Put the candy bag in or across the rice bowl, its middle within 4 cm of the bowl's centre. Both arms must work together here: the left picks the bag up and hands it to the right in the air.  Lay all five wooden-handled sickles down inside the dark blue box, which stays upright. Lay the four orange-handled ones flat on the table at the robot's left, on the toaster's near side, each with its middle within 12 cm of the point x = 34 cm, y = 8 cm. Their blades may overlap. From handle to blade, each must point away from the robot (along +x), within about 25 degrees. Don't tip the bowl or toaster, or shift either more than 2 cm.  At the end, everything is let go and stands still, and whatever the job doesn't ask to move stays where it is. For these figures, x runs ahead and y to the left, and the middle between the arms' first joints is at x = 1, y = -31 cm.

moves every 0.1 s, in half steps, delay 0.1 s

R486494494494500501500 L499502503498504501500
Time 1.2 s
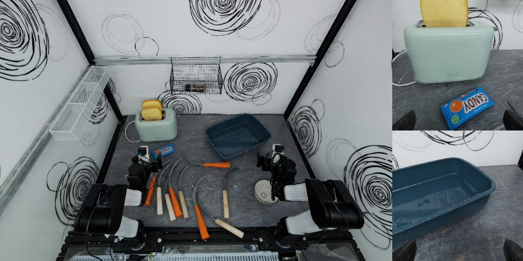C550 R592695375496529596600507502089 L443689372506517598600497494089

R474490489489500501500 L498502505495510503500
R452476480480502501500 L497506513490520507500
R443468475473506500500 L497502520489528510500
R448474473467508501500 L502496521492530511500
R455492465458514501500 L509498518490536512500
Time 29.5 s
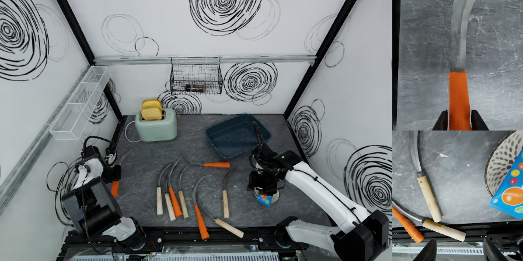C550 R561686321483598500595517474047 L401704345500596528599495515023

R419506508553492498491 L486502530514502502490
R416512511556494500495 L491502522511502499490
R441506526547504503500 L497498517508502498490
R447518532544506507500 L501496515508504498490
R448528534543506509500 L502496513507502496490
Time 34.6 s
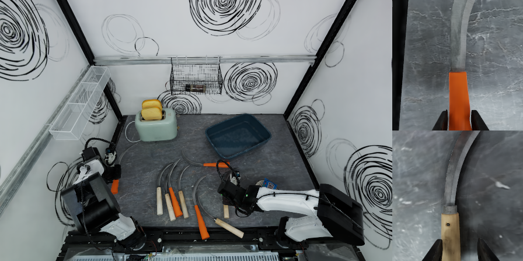C550 R539716326487589543598517494037 L399709350499594535599496514023

R481522512498494505500 L503558492
R488522506497496504500 L502550495
R493524504496496500500 L503544492
R496522500496496500500 L504536491
R498522501495496498500 L505534488
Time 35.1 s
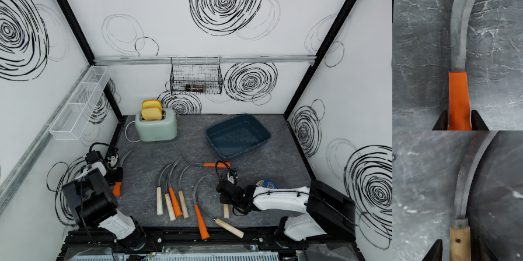C550 R536718329484588545598521496037 L399716351499593536599496514023

R499518498495496498463 L506532486494500496514
R501516497495496498463 L508528485494500496509
R502516495495496498481 L509526482494500496508
R502516495495496498481 L511526481493500495500
R502516495495496498481 L511526481493500495500
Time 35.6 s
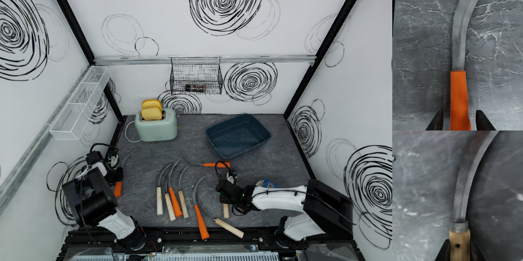C550 R535719329483588545598521496020 L398717351498593537599497513033

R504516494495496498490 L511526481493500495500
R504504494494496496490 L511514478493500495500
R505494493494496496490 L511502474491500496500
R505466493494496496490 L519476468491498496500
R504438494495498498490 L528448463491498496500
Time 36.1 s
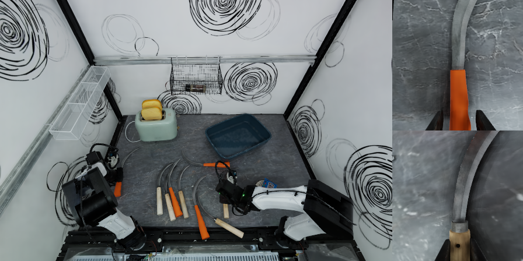C550 R536719329484588545598520496020 L398717351499593536599496513033

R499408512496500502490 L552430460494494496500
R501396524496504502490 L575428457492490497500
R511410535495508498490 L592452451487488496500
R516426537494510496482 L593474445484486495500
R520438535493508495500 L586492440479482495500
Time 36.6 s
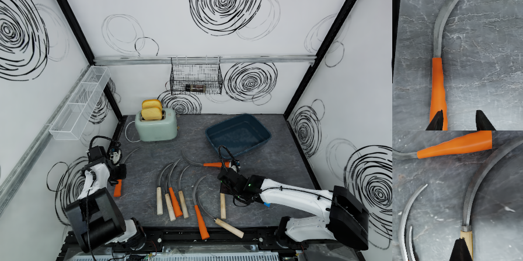C550 R535700335482585549596525491000 L409700348497592540599497513033

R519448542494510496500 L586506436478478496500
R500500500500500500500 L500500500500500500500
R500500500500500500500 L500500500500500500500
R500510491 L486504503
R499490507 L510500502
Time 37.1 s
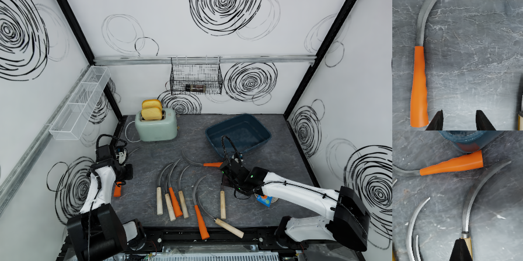C550 R537694339485585550596524487000 L417697345498592539598495517032

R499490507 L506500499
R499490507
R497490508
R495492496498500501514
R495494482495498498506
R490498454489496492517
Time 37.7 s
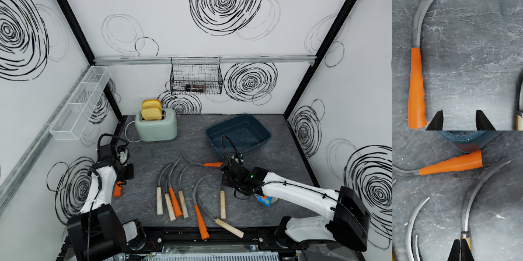C550 R537694339486586549596524487005 L418697346499592539599495515032

R487500430484494490511
R491498442487496491509 L499502498
R498510443486498489518 L498502496
R501516445485500488518 L498502496
R498518443485498488509 L498502496
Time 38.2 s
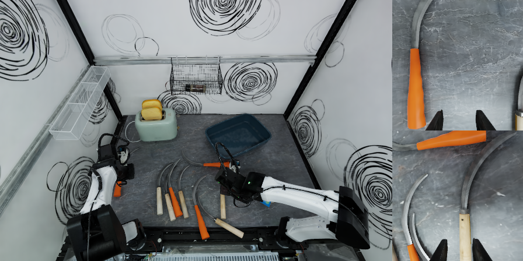C550 R535695329487589543598519490027 L418697346499592539599495514032

R500516460488500490500
R502522472489502492500 L498502496
R502524481490502494500 L499502498
R502530481492500493500
R502532481492500493500
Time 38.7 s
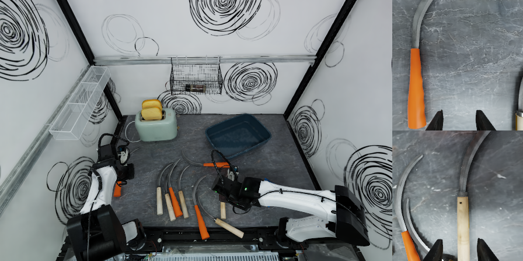C550 R534698322490592539599515491036 L418697346498592539599496514032

R502532481492500493500
R502532486493500495500
R502532490494500496500
R503532492494500496500
R501528493494500496500
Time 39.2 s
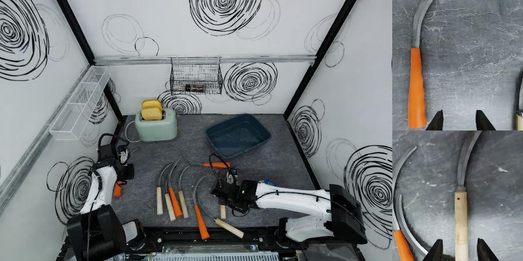C550 R534702320491592537599513491036 L418697346498592539599496515032

R501522493494500496500
R501518493494500496500
R503516492494500496500
R504516491494500496500
R504516491494500496500
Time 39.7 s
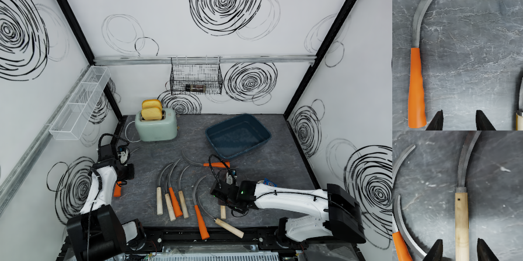C550 R533703320491592537599513491036 L418697345498592539599496515032

R504516491493500495500
R504514491494500496500
R504514491494500496500
R504514491494500496500
R504514491494498496500
R504514491494498496500
R503512492494498496500
R501510493494498496500
R502510495494498496500
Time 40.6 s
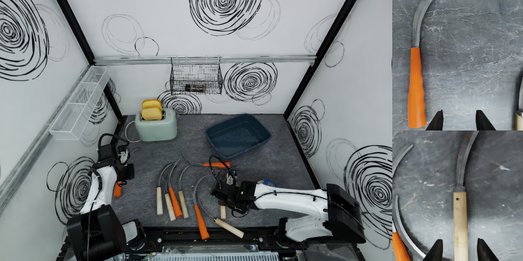C550 R534704320492593537599513491036 L418697345498592539599496515032

R502510495495498496500
R502508495
R502508495
R502508495
R502508495
R502508495
R502506495
R500504496
R500502496
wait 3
R497518504 L514500493500498500500
R494534510 L528502488498496501500
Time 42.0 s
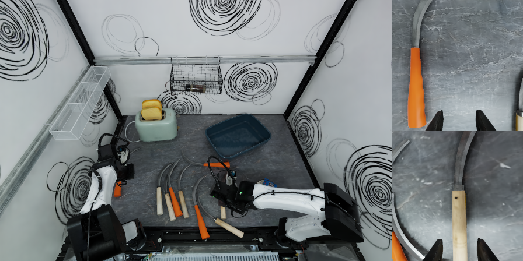C550 R534705319493593536599511491036 L418697345498592539599496515032

R493550517498498501500 L551502476496492500500
R491556522 L569504463496488500500
R489546526 L562508459493484499500
R485532523503496505500 L560510456491480500500
R485520519504496507500 L560512454489476501500
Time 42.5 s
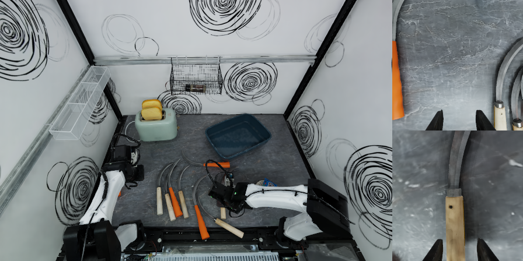C550 R534714321495594534599508491036 L431695343498592538599496514032

R489516517503496505500 L565514451489476501500
R494516514 L565514447489474501500
R497516513 L561514448489470501500
R498514510 L558514450490470503500
R498510510 L556512451490468503500
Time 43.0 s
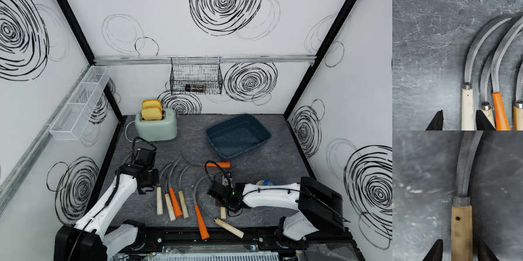C550 R532718323493594534599510493036 L449696336497594533598496519032

R500510509 L556510456491468505500
R500510509 L556504460493468504500
R502510508 L559502465496468505500
R502510508 L558504468497468504500
R504510507 L546506472496470505500
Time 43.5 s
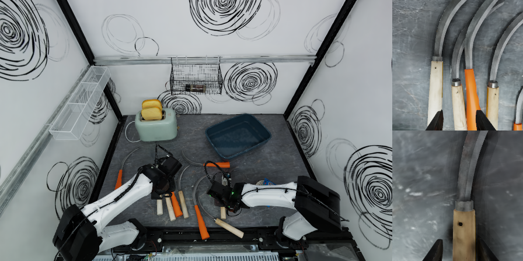C550 R531719324492594534599511493036 L466698328494596527596498528032

R504508507 L533522476497474504500
R504508507 L524536481498476505500
R502508508500500500464 L510544488500482504500
R503506505500500500464 L497546495502486504500
R505494504500500500481 L486532498503490505500
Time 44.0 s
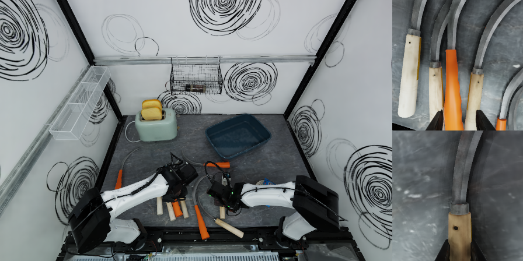C550 R531720324492594534599511493020 L475703323492597523593499538032

R505482504500500500481 L487518500503494505500
R506454504500502500481 L487510500503498505500
R503424505 L484508499501498506500
R500398518505504504490 L483510497502498508500
R502392530505508506490 L482510496500498509500
